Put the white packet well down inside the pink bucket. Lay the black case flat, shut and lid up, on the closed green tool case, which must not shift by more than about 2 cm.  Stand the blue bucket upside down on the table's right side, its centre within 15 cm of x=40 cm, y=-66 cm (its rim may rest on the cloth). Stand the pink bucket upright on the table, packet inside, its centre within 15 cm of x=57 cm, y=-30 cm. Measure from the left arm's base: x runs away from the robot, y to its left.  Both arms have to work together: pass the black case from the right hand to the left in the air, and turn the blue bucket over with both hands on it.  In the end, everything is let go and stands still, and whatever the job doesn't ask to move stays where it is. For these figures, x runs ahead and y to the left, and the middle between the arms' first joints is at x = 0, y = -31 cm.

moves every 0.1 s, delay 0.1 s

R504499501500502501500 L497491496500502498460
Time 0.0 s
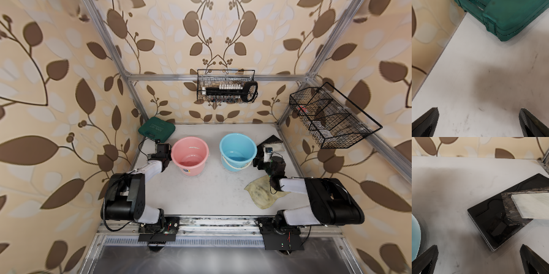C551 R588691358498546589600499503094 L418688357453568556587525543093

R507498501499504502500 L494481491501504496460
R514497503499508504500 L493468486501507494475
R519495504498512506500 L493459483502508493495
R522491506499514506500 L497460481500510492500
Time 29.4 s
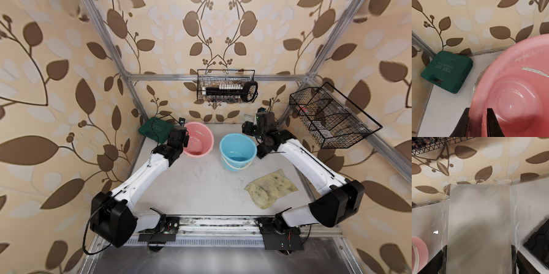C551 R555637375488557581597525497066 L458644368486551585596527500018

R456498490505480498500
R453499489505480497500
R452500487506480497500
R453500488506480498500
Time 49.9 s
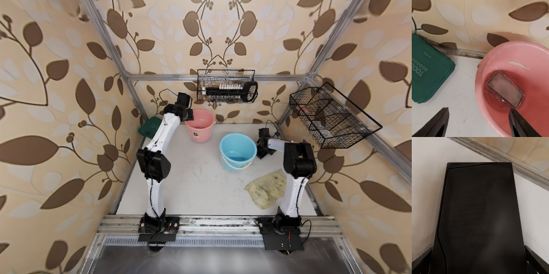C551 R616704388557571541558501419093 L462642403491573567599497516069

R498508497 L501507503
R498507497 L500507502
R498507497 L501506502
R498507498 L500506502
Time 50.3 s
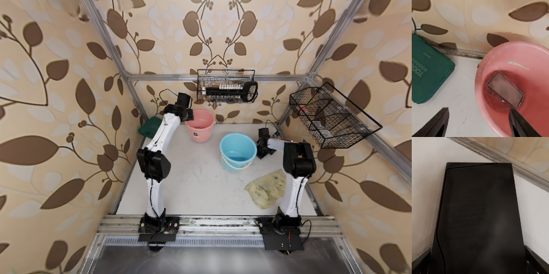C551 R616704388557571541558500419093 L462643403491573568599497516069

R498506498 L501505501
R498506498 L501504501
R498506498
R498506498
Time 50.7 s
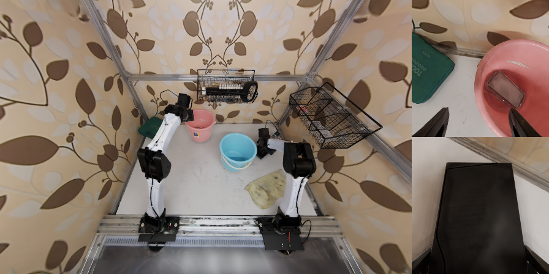C551 R616704388557571541558500419093 L462644404491574567599498516069

R498506498
R498506498
R498506498499500502467
R498506498499500502467
R498506498499500502471
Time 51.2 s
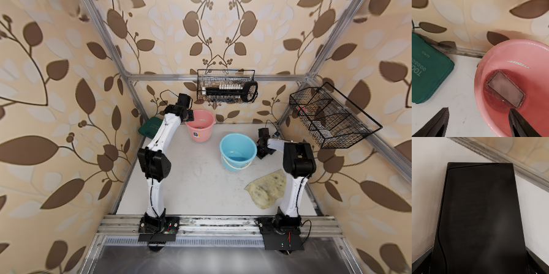C551 R616704388557571541558500419090 L462644404491574567599497516069

R498506498499500502471
R498506498499500502471
R498500497 L501498498501501501500
R498495496 L502497496503503502500
R498481494 L504494491507507504500
R498466492 L507484485511511506500
R498454490499497501490 L511465483518515506500
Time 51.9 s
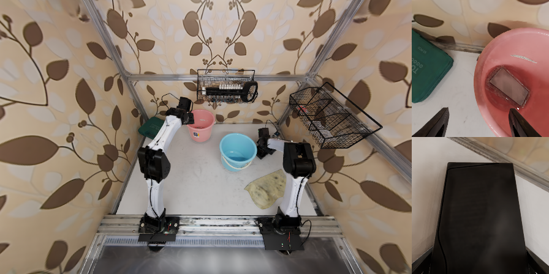C551 R616704388557572540558500418091 L462653401491576564599502512069

R499441490499495500490 L514450486524517506500
R500435496501489498490 L514450487525518506500
R503431504505484495490 L514456488524519507500
R504429513508479493490 L514462488523519508500
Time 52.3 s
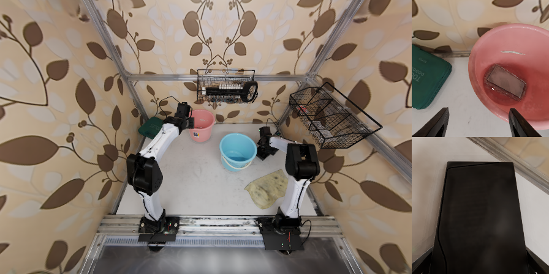C551 R613699383551579535565492424091 L465646395499565576600506496069

R507428517511476492490 L515466487522519508500
R507427519512474492490 L515467485523519508500
R505425521513473492490 L516466484523519507500
R504430521515480492490 L512467489519514505500
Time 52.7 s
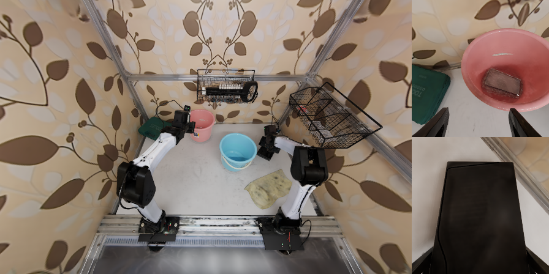C551 R614693381541581542581488442091 L468645390508554584597516481069

R498426520516479493490 L513466489519514505500
R495423516516478494490 L513468486520516505500
R497428515516483495490 L510475486516513505500
R495422511516481495490 L511474484517514505500
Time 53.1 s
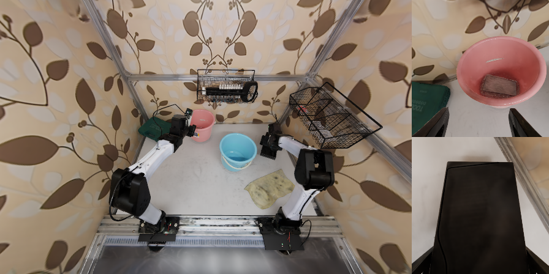C551 R611686383532581549591489460091 L470643386516545588593523471069

R492420508515479495490 L512471484520515505500
R494427508515483495490 L510475485516512504500
R491423506516481496490 L510474484518513505500
R488419505516478496490 L511473483519515505500
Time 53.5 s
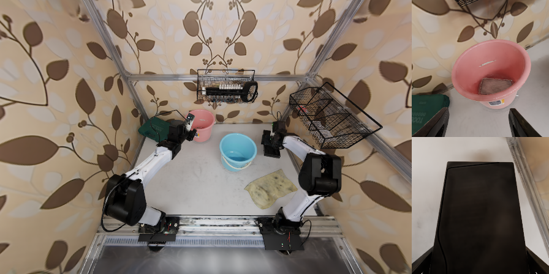C551 R607680381522582552596489476091 L473641383524537590588531464069

R492424506516483496490 L509477484516512504500
R497429510518489496490 L507476489513508502500
R492425509519487497490 L508475488515510503500
R495429510519489497490 L505479488512508502500
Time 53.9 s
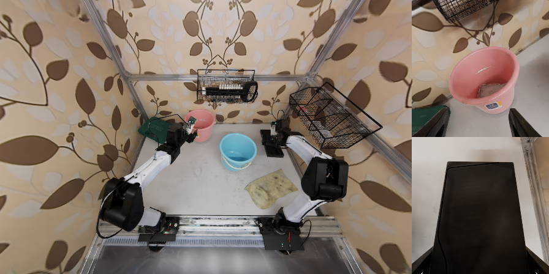C551 R604676378513584553599490490091 L475640380532529590583537458069

R488420505519485498490 L506482483514511504500
R492422509520488498490 L505480487513508503500
R496427511520491497490 L502481490511506502500
R499433512520494497490 L500480493509504501500
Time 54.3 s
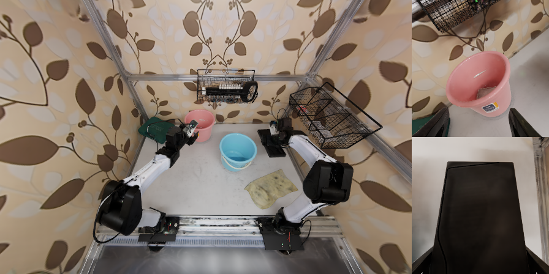C551 R600670376506584554600493501091 L478641377538526589578542454069

R492431505519489498490 L502481488512507502500
R483422499519483499490 L504483482514510504500
R486421502520485499490 L503484483513509504500
R491425507521490498490 L502481489511506502500
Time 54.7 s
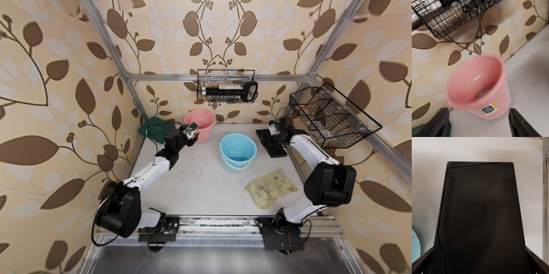C551 R597667373498585552599495511091 L479641374544522587574547451069

R494433509521492498490 L500479492510504501500
R486434501519487499490 L502482487513508503500
R478428494518481500490 L504485480516511505500
R481427497519483500490 L503486482514510504500
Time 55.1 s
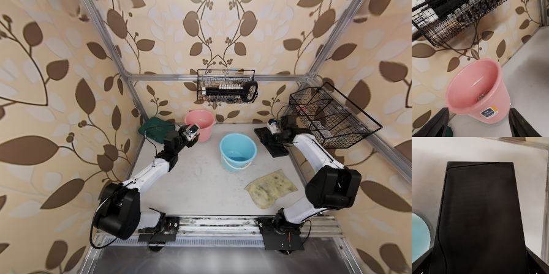C551 R594663371492586551598497520091 L480641372549518586569552450069

R487429503521488499490 L502483487512507502500
R491438506521492499490 L501479492510504501500
R483440498519486500490 L502481486512507503500
R473437491518479501490 L505485479515511505500
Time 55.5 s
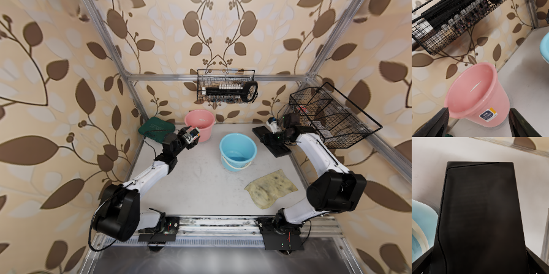C551 R591659369486585551596499528091 L481640370553514583565556449069

R464432484518473502490 L507487474518515507500
R470432490520478501490 L506486480515512505500
R468434487520477502490 L506484479517513505500
R466439484518475503490 L507483476518514506500
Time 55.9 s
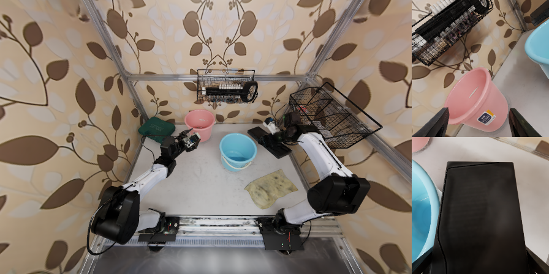C551 R583654364474584547589502545091 L483640365562509578556565448069

R461442479517472504490 L508486472520516507500
R457445476517469504490 L510486471521518508500
R455448473517468505490 L510485470521519508500
R455452471517468506490 L510487469521519508500
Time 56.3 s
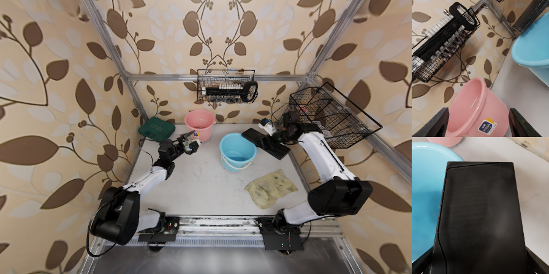C551 R573650357460584538575506565091 L486640359573504568543575450069

R456454471517468506490 L510489468521519508500
R455456470517469507490 L510491468521519508500
R455457469517469508490 L510491468521519508500
R454459469516469509490 L509492469520518507500
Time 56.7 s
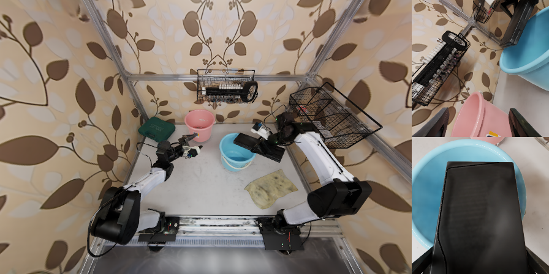C551 R562650349448582524554510583091 L489639352584499554529585456069

R454460468516469509490 L509495469519518507500
R465461476516477509490 L506497476515513505500
R465463476515477509490 L505499477514513505500
R464465475514477510490 L505501476514514506500
